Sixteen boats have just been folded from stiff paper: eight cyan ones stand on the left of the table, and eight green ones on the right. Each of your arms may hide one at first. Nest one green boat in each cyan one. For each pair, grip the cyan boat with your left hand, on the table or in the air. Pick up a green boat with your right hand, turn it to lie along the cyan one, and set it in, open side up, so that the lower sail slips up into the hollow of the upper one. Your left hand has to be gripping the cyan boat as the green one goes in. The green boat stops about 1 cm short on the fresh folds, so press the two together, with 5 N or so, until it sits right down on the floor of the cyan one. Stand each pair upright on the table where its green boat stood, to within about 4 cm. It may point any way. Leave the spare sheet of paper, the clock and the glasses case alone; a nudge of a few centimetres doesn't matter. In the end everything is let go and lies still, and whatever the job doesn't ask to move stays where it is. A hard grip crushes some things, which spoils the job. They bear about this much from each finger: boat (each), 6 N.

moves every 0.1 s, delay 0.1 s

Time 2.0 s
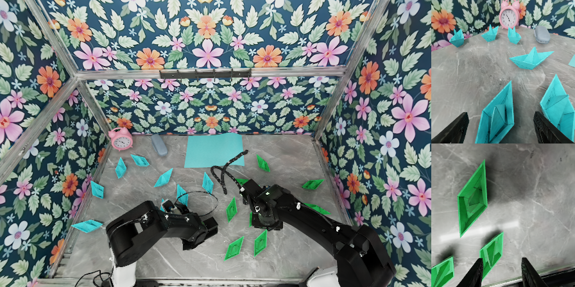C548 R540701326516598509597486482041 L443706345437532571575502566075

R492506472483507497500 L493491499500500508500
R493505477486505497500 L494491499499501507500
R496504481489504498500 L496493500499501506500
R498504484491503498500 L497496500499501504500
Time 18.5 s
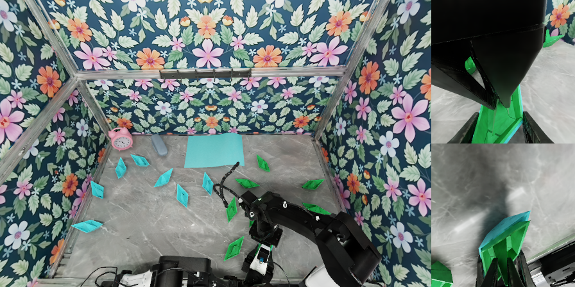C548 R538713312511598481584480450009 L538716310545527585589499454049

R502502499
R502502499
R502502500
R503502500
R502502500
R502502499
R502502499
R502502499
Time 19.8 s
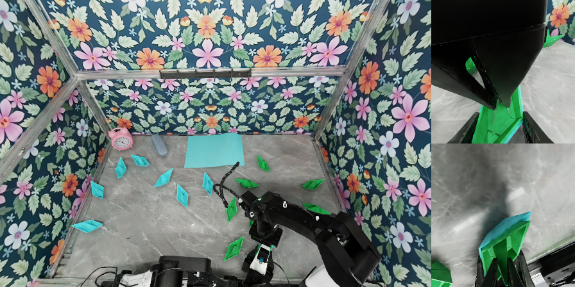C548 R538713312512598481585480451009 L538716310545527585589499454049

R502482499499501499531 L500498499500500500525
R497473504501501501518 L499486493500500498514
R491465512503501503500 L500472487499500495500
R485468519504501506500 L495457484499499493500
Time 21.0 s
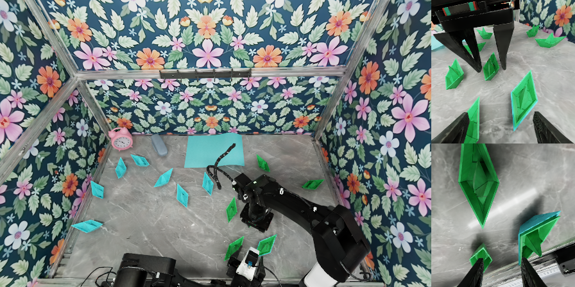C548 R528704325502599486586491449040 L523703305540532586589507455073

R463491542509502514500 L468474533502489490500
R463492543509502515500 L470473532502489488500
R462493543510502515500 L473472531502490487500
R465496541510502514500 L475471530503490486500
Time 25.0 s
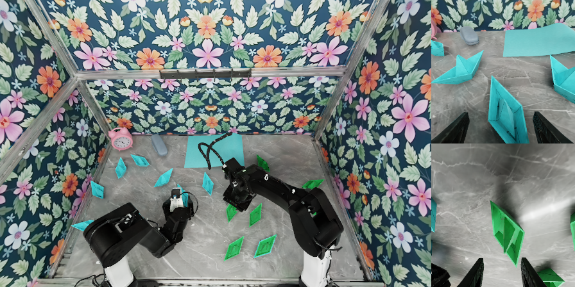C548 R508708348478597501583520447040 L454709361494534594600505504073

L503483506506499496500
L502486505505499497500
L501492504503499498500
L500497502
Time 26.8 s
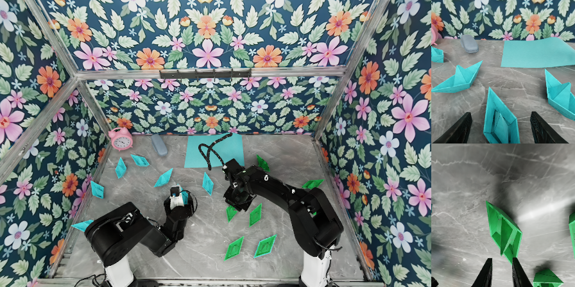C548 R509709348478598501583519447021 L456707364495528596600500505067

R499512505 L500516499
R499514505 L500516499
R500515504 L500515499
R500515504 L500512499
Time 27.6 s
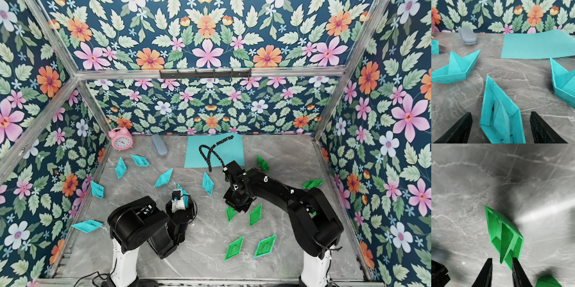C548 R509711348477597502582521447021 L456713364495528596600500505067

R501517502 L500512498
R501515502 L500508499
R501514502 L500505499
R501513502 L500504499
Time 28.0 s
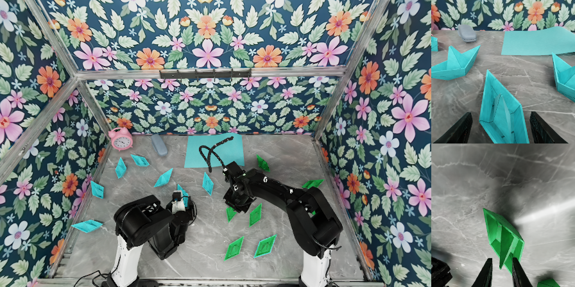C548 R509712348477597503582521447021 L455715363495528596600500505067

R502513502 L500505499
R502513502 L500506499
R502511501 L500506499
R501506501 L500504499
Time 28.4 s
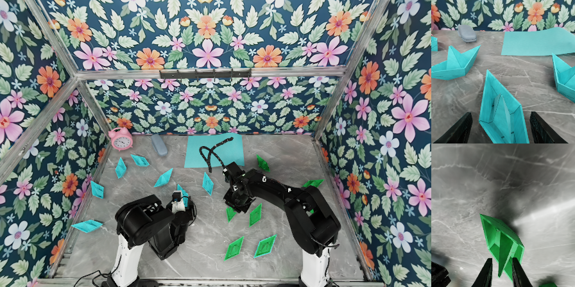C548 R509715349477597502582520447021 L455716363495528596600500505067

hold
hold
hold
hold
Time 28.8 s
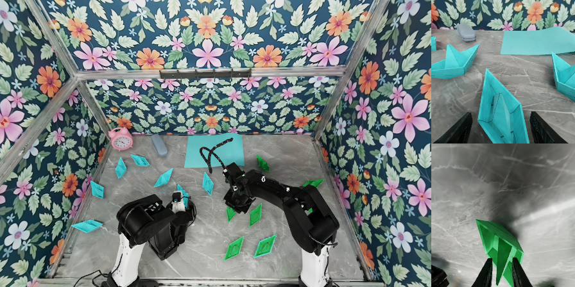C548 R509716349478597501582520447021 L456716364496528596600499504067

hold
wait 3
R500500500500501500488 L499501499500500501482
R500500499500501500488 L500500499500500501481
R502503497499501499494 L500500500500500501490
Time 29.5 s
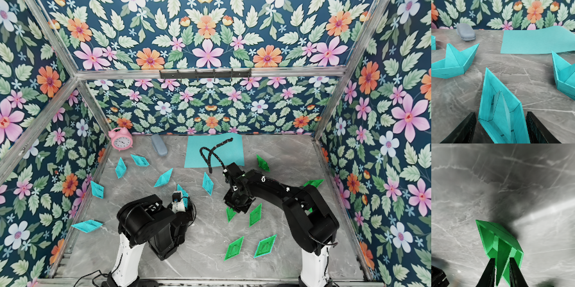C548 R509716349478597501583520447012 L455717363496528596600500504054

R504506495498501498500
R502501498499501499500 L500495500
R499494500500501501500 L501491500
R499488499 L504479499500501501500
R500482499 L507467498500503500500
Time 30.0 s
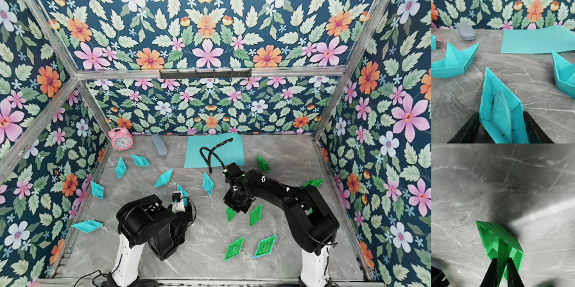C548 R509716349478597501583520447010 L455716363496529596600500504049

R501475499 L516461496500507500500
R502468501 L522466492499511502500
R503463501 L532479488496516505500
R505460500 L537487486495519506500
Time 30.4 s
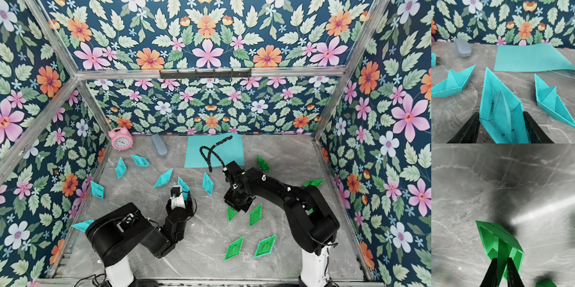C548 R510713349479598500583518446010 L460702363502524597600496499049

R508460499 L542491486496521505500
R510462497 L547491487498523503500
R514465496501501501500 L550492488499524502500
R516468495 L552491488500524501500
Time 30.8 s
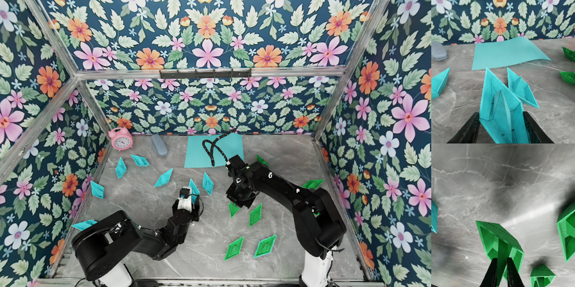C548 R512705349478598501582519445010 L471700358520529594598499479049

R519471495 L553492488501524500500
R520474495502500501500 L554494487501525500500
R520479494 L553500487501525500500
R520484493502500501500 L554502486501525499500
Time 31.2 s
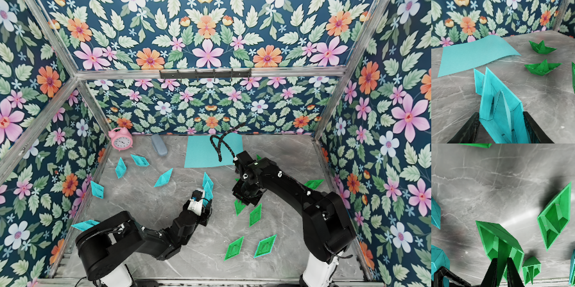C548 R518699349478598501581519444010 L484701354541530586590500457049

R519489491 L553504487502524498500
R517492492 L552506487503523497500
R513492493500500501500 L544509489503520496500
R510491494 L537510491503516496500
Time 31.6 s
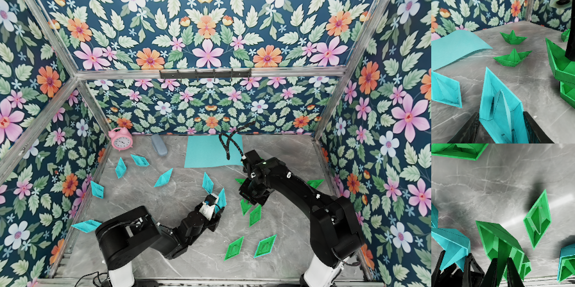C548 R524698348478598502580519443010 L497707350557533575579501439049

R508491494 L530506493504513495500
R505491494 L525501495504510494500
R503491494 L520498497505508494500
R501491494 L516496498504506494500
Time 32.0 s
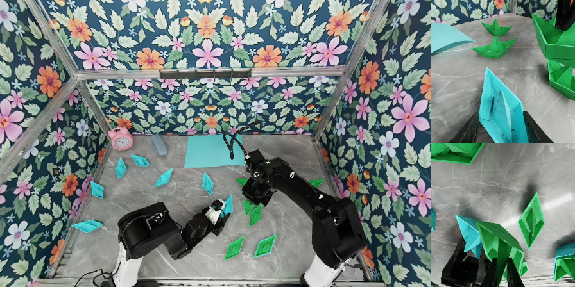C548 R526698348478598501580519442010 L503715348565534568573500431049

R501491495 L514496499504504495500
R501493496 L513495500504504495500
R500496497 L512497500503503496500
R500500498 L511500499503503497500
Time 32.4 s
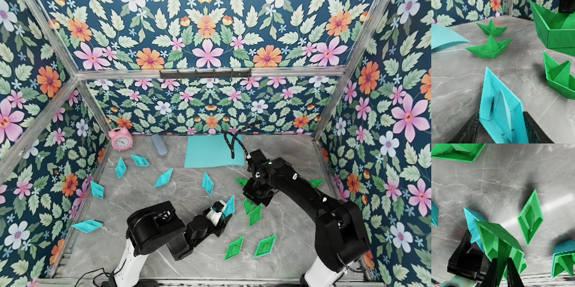C548 R526695347477597502580520443010 L505717348567531567571500429049

L509502498502503498500
L508503498501503499500
L507502497
L506502497
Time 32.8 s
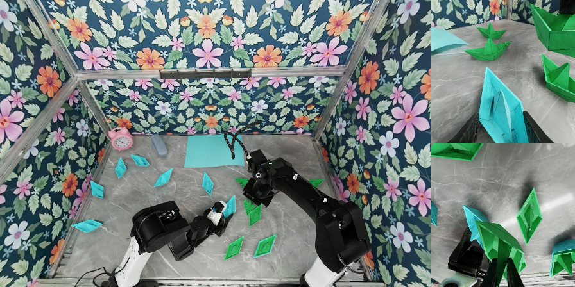C548 R526696346477597502580520443010 L506717348568528568571499429049

L506502497
L506502497
L506502497
L505502497
L503502498
L501502499
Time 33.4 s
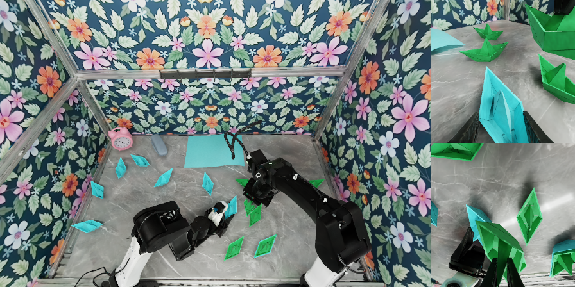C548 R526696346477597502580520443010 L507717348569528566569499428049

L500502500
L500502500
L500502500
L499502500
L499502500
L499502500
L499502499
L499502499
L499502500
R487501502 L499502500
R473502503 L499502500
R464501506 L499502500
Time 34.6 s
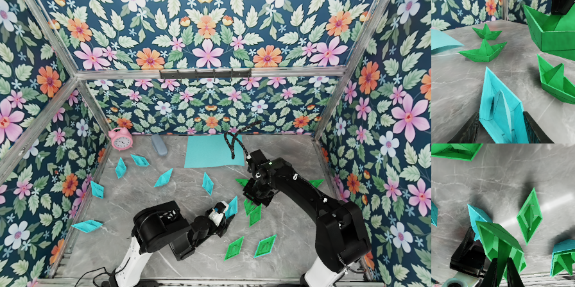C548 R525696346477597502580520443010 L507717348570528566569499427049

R460500509 L499502499
R466500510 L499502499
R472501510502503500500
R479503508501506499500 L499502499
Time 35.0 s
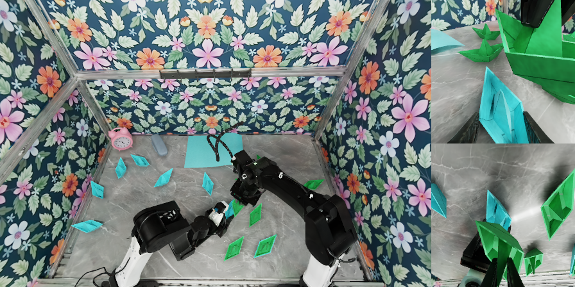C548 R514696347476597500581520445010 L507717348570528566569499427049

R485504508501508499500 L499502499
R491505508502510499500
R495505508502511499500
R496505507502511499500
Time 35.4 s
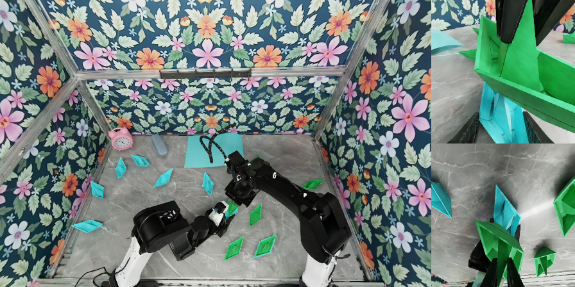C548 R510697347476597501578520441010 L507717348570528566569499427049

R498507505501511498500
R499507503501508498500
R499505503501506498500
R500504502501503499500
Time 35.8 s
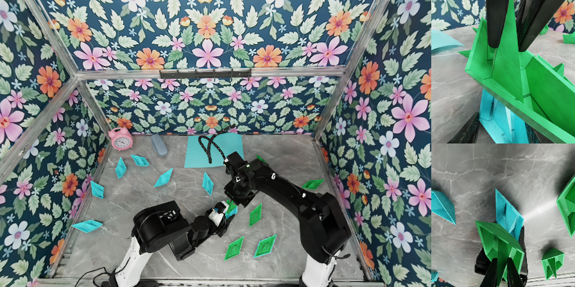C548 R509698348476597504572520434010 L507717348570528566569499427049

R499504502
R499504502
R499503502
R499502502
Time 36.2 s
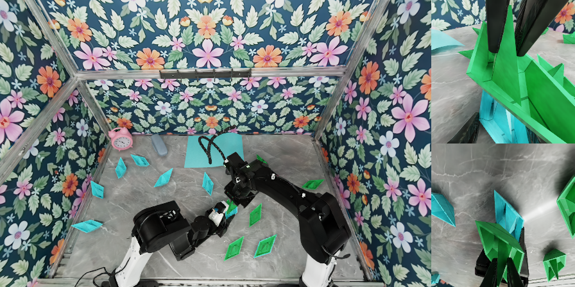C548 R509698349477597505571521432010 L507717348570528566569499427049

R500503501
R500505501
R500506500
R500508500
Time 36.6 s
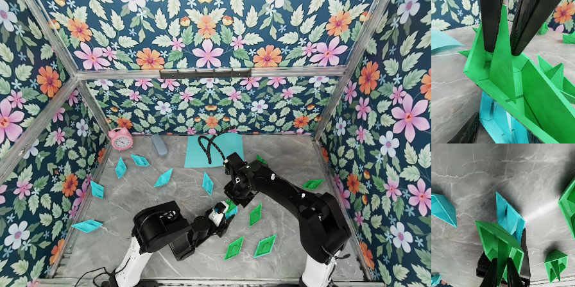C548 R509699349477597506571521432010 L507717347570528566569499427049

R500510500
R500512500
R500514501
R500517501
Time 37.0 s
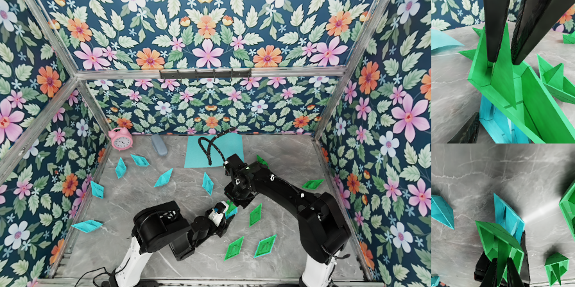C548 R509701349477597506571521432010 L507717347570528566569499427049

R499519502
R499519502
R499519503
R499518503
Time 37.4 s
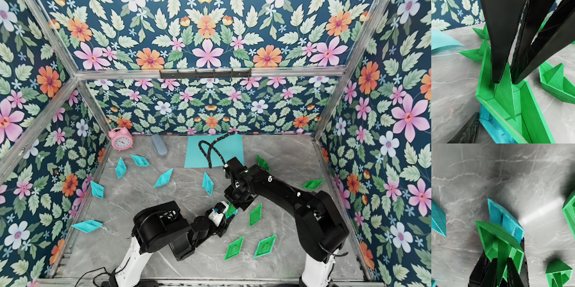C548 R509705349477597505571520432010 L507717347570528566569499427049

R499518503
R499519502
R499519502
R504521497498500497500
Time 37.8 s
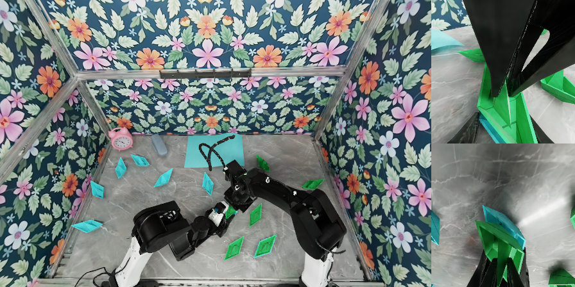C548 R509710349477597506571521432010 L507717347570528566569499427049

R509524493495501494500
R512525490494501493500
R515526488492501491500
R515522488493501491500
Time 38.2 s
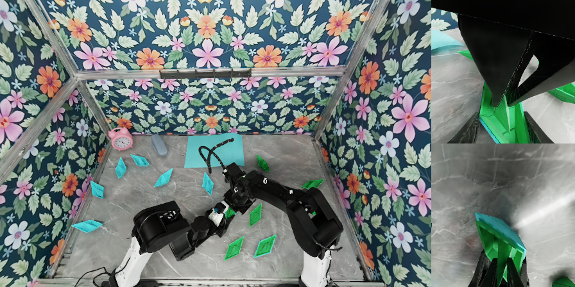C548 R509713349477597505571520432010 L507717347570528566569499427049

R515521488493500491500
R515521488493500492500
R515521488493500492500
R507511496497500496500
R500501503501500500500
R500501503
R501502502
R501502502
R501502502
R501502502
R501502502
R501502501
R501502501
R501502501
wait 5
R500492501500500499531 L500499500500500500525
R500482501500500499531 L500499500500500500525
R504469499500500501517 L503491502502500497514
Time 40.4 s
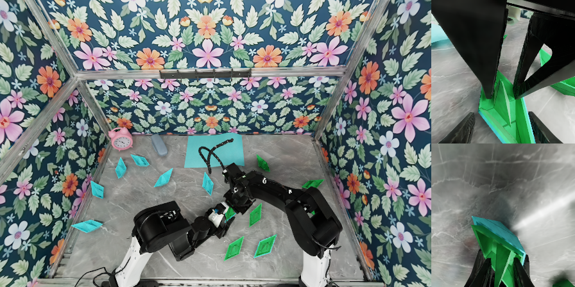C548 R509714349479598505571519432031 L506720346569533565569500427067

R507459498 L507482505505500494500
R518458493501502503500 L507482505505500494500
R528456492503504504500 L507482505504500494500
R537462491503505504500 L506483505504500494500
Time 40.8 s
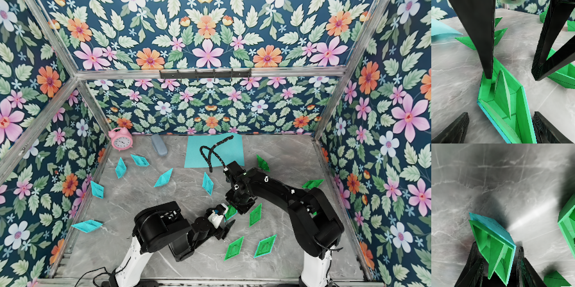C548 R513710348481598504570516431040 L506721346568534564569500427074

R542472487502505503500 L506483504504500494500
R540485486501504503500 L506485503504500495500
R538491485501503503500 L504488502503500496500
R527495490502502504500 L502492502
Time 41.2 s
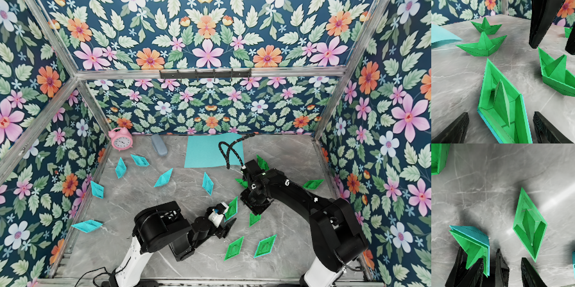C548 R527707345483598505565515426040 L507719347569530565569500427074

R516498495504501505500 L501496501
R503496501505499506500 L500498500
R497494503506499507500
R494487506506499507500 L500488500
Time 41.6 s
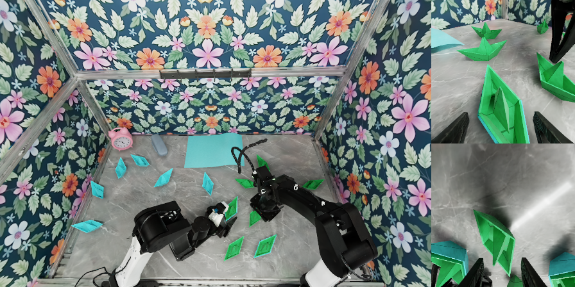C548 R535711341484599503563512424040 L507717347570528566569499427074

R493485506505499507500 L500477500
R493483505505500506500 L497465503500498501500
R493483504504500506500 L493463504499497502500
R493483503504500506500 L485473509496492505500
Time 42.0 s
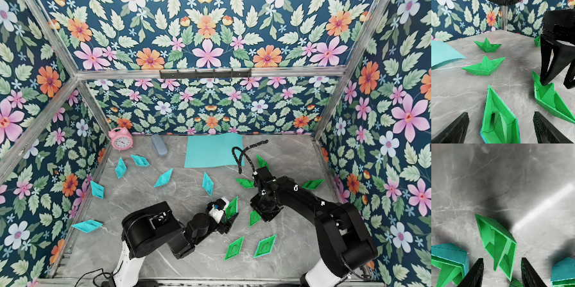C548 R535712342484599505564514424040 L509706348571522566568498427074

R493483503504500506500 L479484513494488507500
R494484503503500505500 L471498524493482508500
R496489502502500504500 L466504533494477507500
R498494501 L463510538494473506500
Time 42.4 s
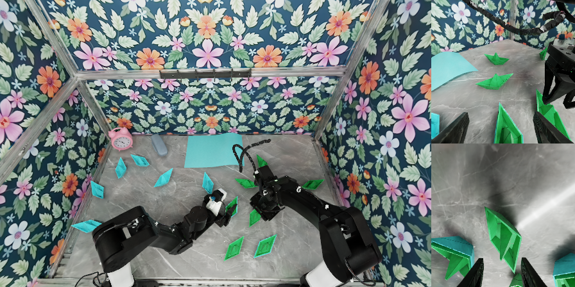C548 R534709342480598508563519425040 L505695352565523573575499434074

R499497501 L461512538495472505500
R499497501 L461509539496472503500
R500498501 L460510539496471503500
L470513527496479503500
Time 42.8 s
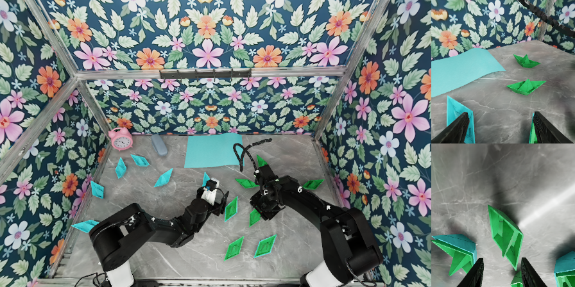C548 R533708342479597508563520425040 L496694364545524586589498454074

L472519523496480504500
L473522520495482504500
L473521522496482504500
L478517517496486503500
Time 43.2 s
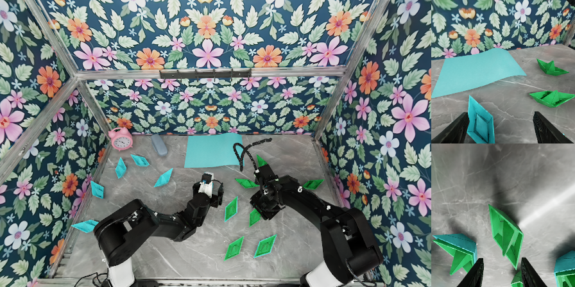C548 R533708342479597508563520425040 L490695371529525592595498470074

L482519512497489503500
L485521509497491503500
L486523508497491503500
L487519508498492502500
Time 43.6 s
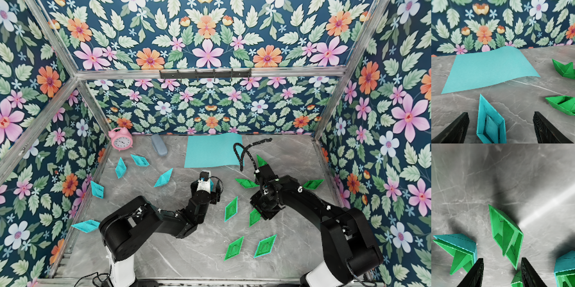C548 R533708342479597508563520425040 L487697375522526594598499478074

L489514508499493501500
L490513507499494500500
L491514506499494501500
L492515505499495501500
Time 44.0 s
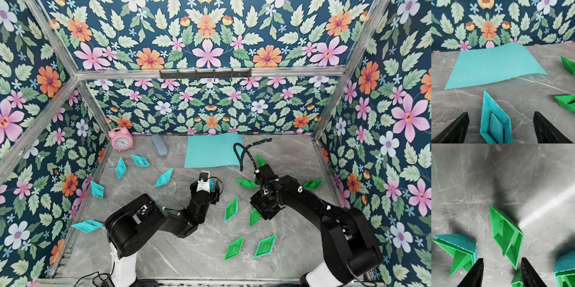C548 R533708342479597508563520425040 L485701376517528595598500482074

L493513504499496501500
L493510503499496501500
L494507503499496501500
L493507503499496501500
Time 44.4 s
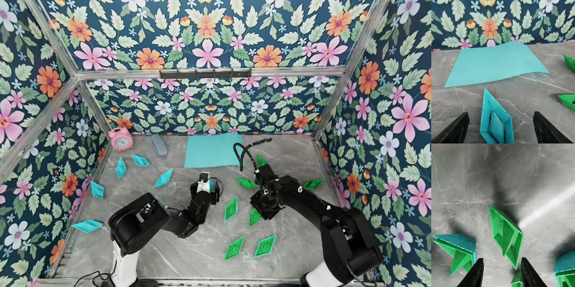C548 R533708342479597508563520425040 L485703377516527595599500483074

L494507503499497501500
L494508503498497501500
L494508502498497501500
L496505501
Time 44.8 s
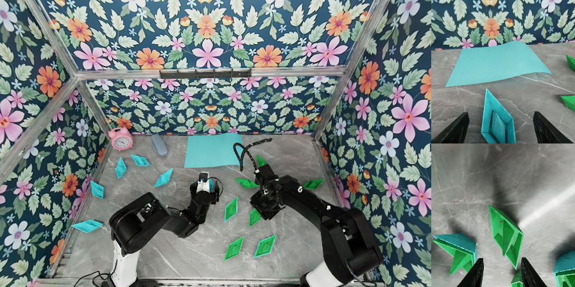C548 R533708342479597508563520425040 L484704377515527595599499485074

L497505500
L498504500
L499504499
L499503499
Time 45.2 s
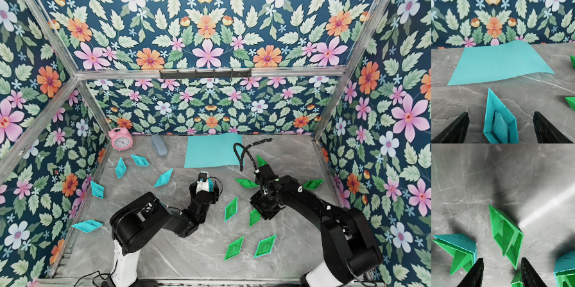C548 R533708342479597508563520425040 L483704378513528595599499487074

hold
hold
hold
hold
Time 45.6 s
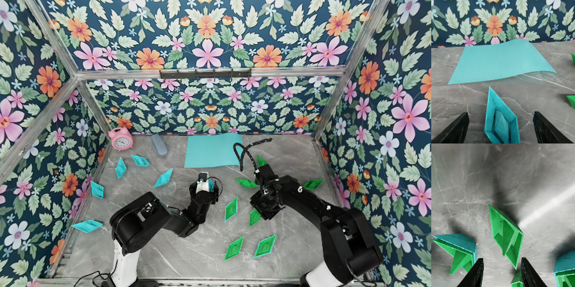C548 R533708342479597508563520425040 L483705377513529595599500487074

R499505500500500500480 L500509500501501500492
R499510500500499500480 L500517500501500500492
R499511500500499500489 L500515500501500500495
R500515498 L500511500
